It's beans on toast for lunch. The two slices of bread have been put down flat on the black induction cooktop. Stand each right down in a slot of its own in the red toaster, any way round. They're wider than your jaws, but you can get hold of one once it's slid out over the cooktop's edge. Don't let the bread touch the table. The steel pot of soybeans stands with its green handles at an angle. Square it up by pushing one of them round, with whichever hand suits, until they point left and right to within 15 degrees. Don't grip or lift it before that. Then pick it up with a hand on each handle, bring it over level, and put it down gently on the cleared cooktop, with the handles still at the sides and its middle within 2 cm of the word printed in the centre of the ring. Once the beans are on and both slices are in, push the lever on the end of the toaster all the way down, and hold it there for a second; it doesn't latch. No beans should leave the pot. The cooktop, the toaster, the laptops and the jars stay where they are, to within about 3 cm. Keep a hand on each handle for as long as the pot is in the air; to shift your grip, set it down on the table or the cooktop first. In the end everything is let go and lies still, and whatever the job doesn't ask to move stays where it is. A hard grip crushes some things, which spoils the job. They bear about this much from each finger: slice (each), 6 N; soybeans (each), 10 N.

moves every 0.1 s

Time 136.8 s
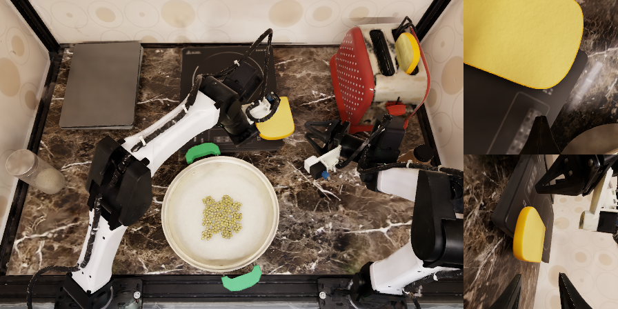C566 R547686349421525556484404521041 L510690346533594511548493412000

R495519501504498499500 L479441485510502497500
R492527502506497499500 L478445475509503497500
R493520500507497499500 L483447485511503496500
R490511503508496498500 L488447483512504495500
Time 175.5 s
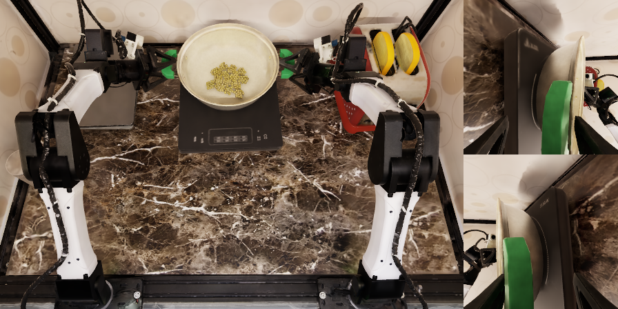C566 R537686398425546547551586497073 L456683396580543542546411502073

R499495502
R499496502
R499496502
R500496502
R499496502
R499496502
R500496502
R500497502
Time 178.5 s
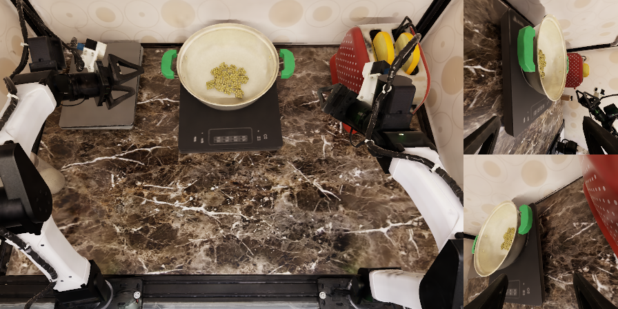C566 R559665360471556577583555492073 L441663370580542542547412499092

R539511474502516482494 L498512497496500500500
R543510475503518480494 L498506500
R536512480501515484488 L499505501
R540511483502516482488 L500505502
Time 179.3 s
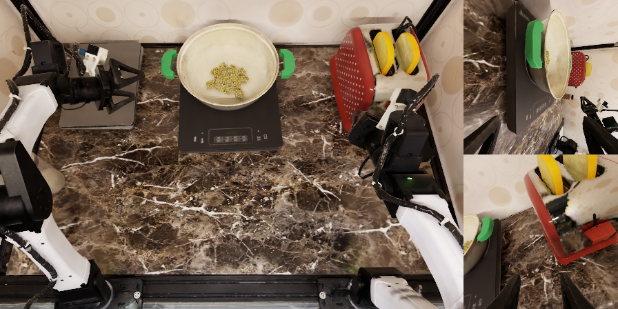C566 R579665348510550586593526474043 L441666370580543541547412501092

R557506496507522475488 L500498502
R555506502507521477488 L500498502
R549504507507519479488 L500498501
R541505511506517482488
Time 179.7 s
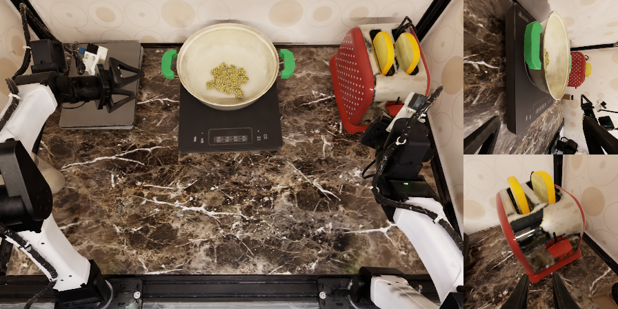C566 R592666349532539586592510461025 L441665370580543541547412501092

R533506511504514486488
R527506510503512489488
R523506509502510492490
R520507507502509494492
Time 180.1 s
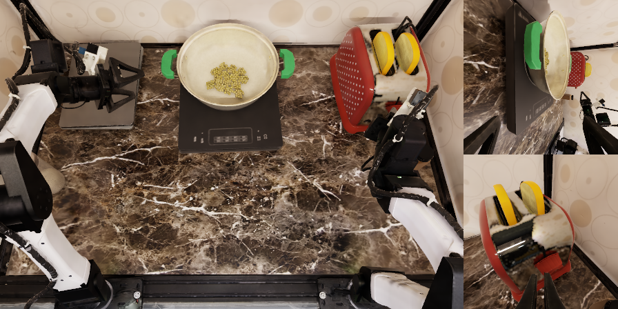C566 R597667354541532585590502456007 L441665370580543541547412501092

R518506506501509495494
R517505506501508496495
R516505506501508496500
R516504507501508496500
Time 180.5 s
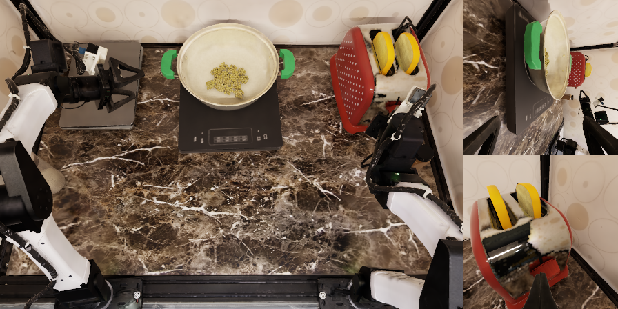C566 R599668356544530584589499454000 L441665370580543541547412501092

R515504505501508497500
R514504503501507498504
R512504500501506498500
R511505499500506499500
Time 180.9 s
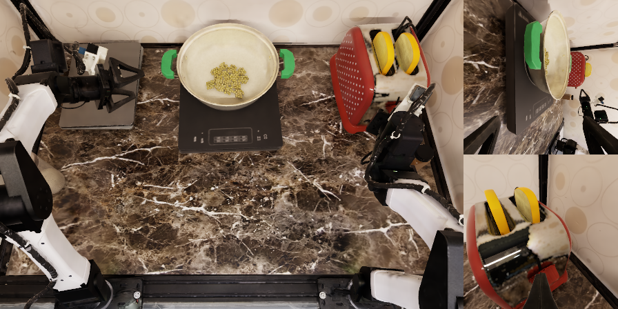C566 R600667357546527585588499453000 L441665370580543541547412501092

R510507499499506499500
R510509498498506499500
R509508498498505500500
R506504498499503500500
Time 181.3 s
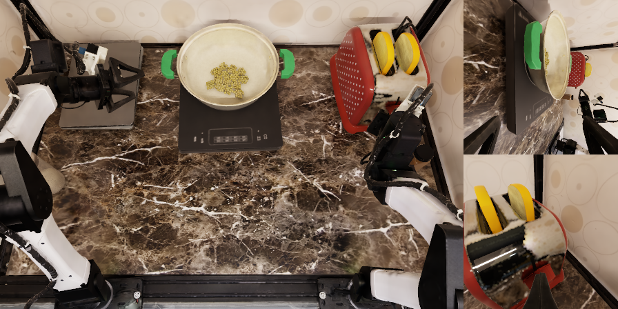C566 R602669357550528582586497449000 L441665370580543541547412501092

R503501499
hold
hold
hold
R502510505
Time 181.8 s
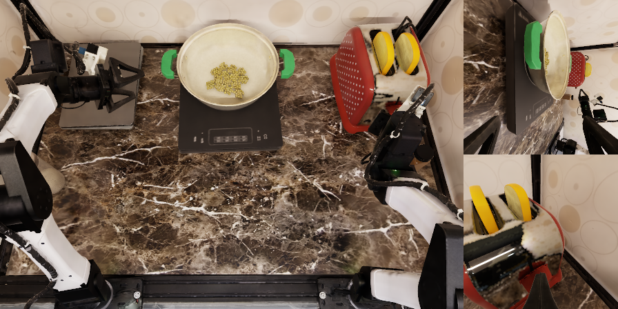C566 R603669357551528582585497448000 L441665370580543541547412501092

R504519509
R504527508
R501528505
R498525502503499500500
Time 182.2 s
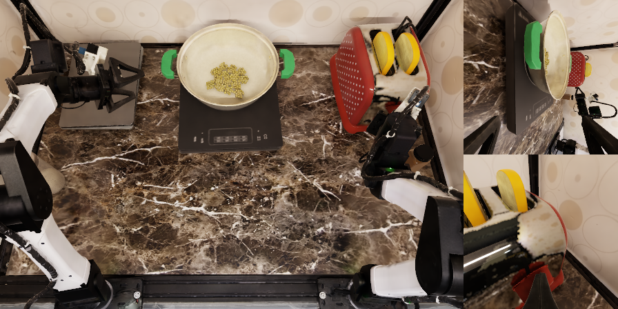C566 R605675360552526581584497446000 L441665370580543541547412501092

R497531498
R496536496496498501500
R495535494495498501500
R495532494494497501500
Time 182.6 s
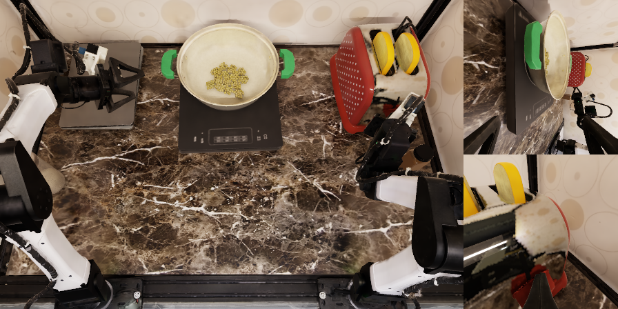C566 R605679361553522582584499446000 L441665370580543541547412501092

R495532493493497502500
R495530493492497502500
R495531493492497502500
R495533493491498502500
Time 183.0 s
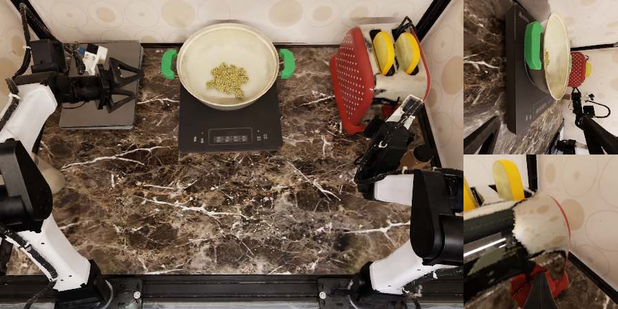C566 R606680361553520582584500445000 L441665370580543541547412501092

R495536492490498502500
R495536492490498502500
R494532491491497502500
R494530491491497502500
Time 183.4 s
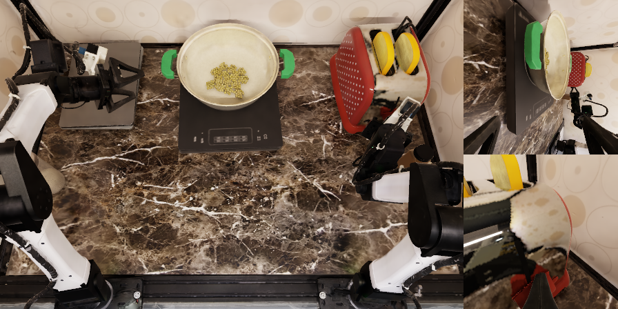C566 R606683361554520582584500445000 L441665370580543541547412501092

R494527491490497502500
R495528491490497502500
R495528491490497502500
R495528491490497502500
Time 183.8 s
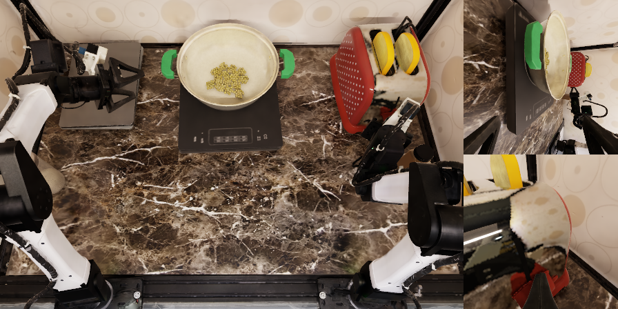C566 R605684361553520582584500446000 L441665370580543541547412501092

R495526492490498502500
R496521495492498502500
R496515497494498501500
R497510498496499501500
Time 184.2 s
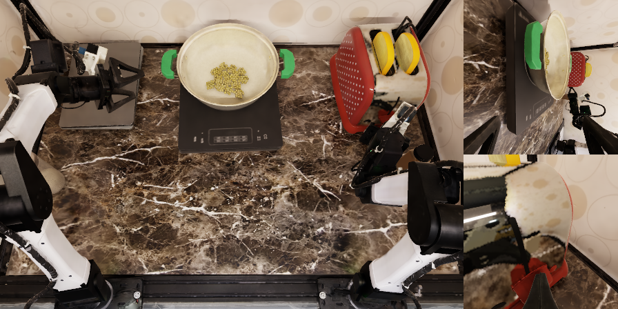C566 R605687359553524582584499446000 L441665370580543541547412501092

R497509499496499501500
R498509498496499501500
R498508498497499501500
R498508498497499501500
R498508499497499501500
R499507498497499500500
R499507498497499500500
R498507499497499500500
R498507499497499500500
R499507498496499500500
R500507498496499500500
R499507498496499500500
R498507499496499500500
R498507499497499500500
R498507499497499500500
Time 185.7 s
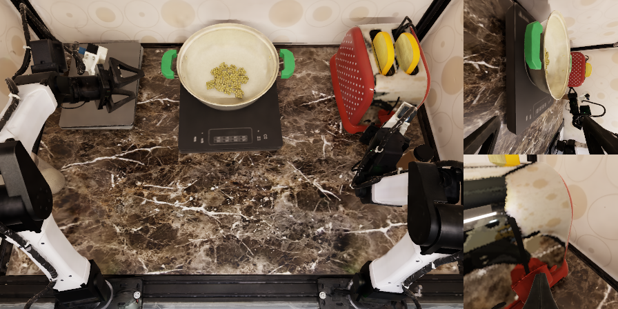C566 R605687359552524582584499446000 L441665370580543541547412501092

R499507498496499500500
R499507498496499500500
R499507498497499500500
R498507499496499500500
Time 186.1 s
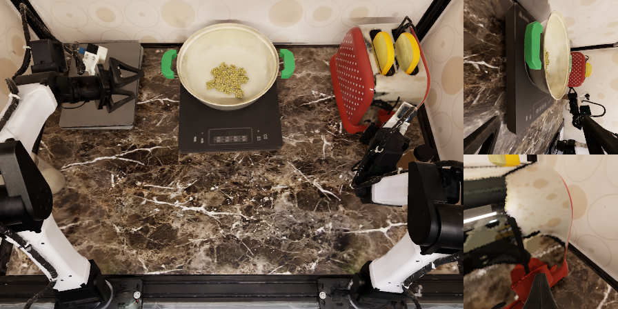C566 R605687359552524582584499446000 L441665370580543541547412501092

R498507499496499500500
R499507499497499500500
R499507498497499500500
R499507498497499500500
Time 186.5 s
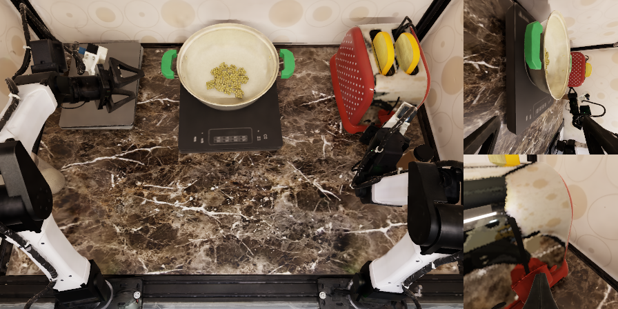C566 R605687359552524582584499446000 L441665370580543541547412501092

R498494498496499500500
R498482498496499500500
R498469497497500500500
R500457499
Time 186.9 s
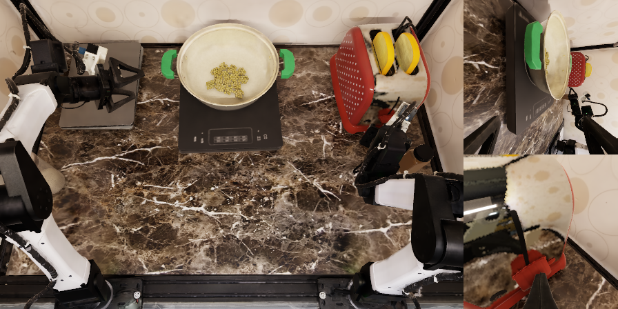C566 R604688356550533580585495448000 L441665370580543541547412501092

R497443496504501499540
R492427494510501498540
R494427499515502497540
R491423491517503497540
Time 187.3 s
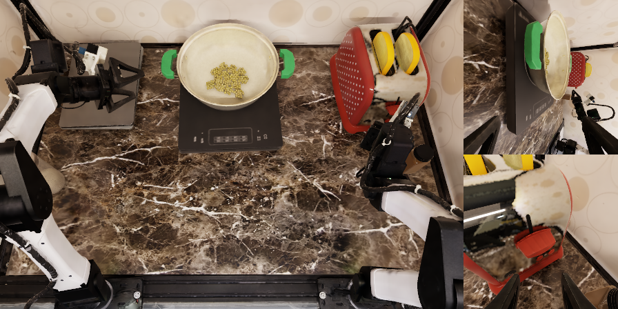C566 R600681352547540579588492452057 L441665370580543541547412501092

R488425479516505497540
R492428483517506497526
R501439491518507497510
R510459499514508498500
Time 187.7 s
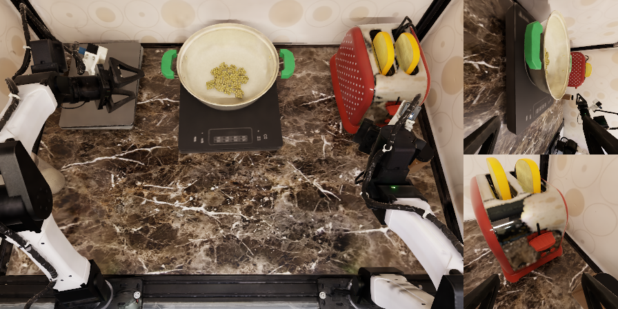C566 R595673346545539580588492454092 L441665370580543541547412501092

R510464503514508498500
R510459505516507498500
R509456507518507497500
R508456508518505498500
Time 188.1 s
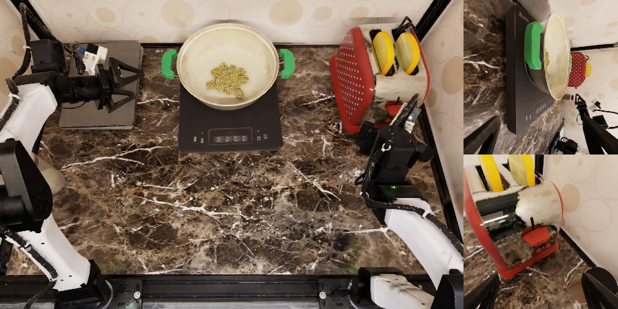C566 R596673345549540578586491450092 L441665370580543541547412501092

R505457509517504498500
R503461509516502499500
R501469508513501499500
R500481506509500500500
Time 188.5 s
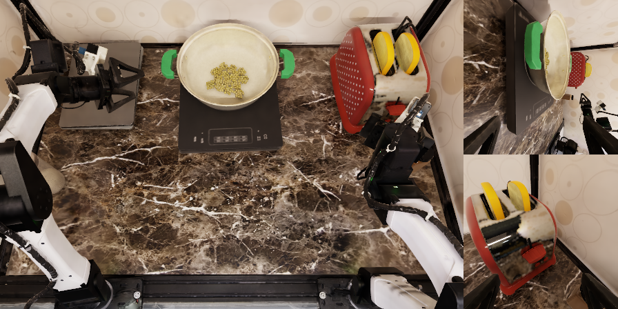C566 R598665346552530580585495447092 L441665370580543541547412501092

R499490504505499500500
R499495503
R499498502
R499500501
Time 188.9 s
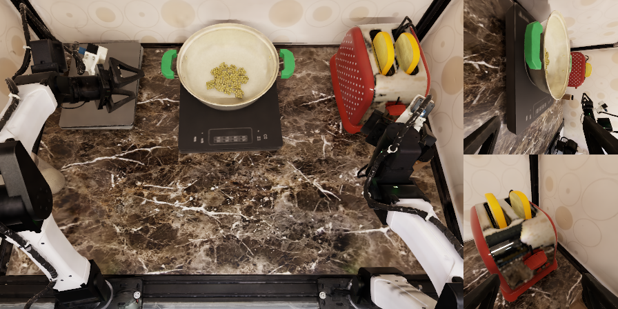C566 R598663347552527581584497447092 L441665370580543541547412501092

R499501501
R498502501
R499502501
R499503500
R499503500
R500503500
R500502500
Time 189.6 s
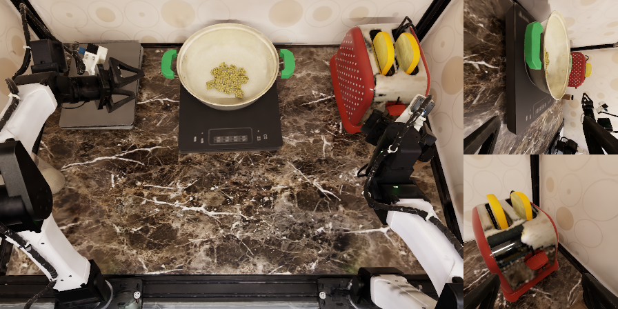C566 R597662347551527581585498447092 L441665370580543541547412501092

R500502500
R500502499
R500502499
R500502499
R500502500
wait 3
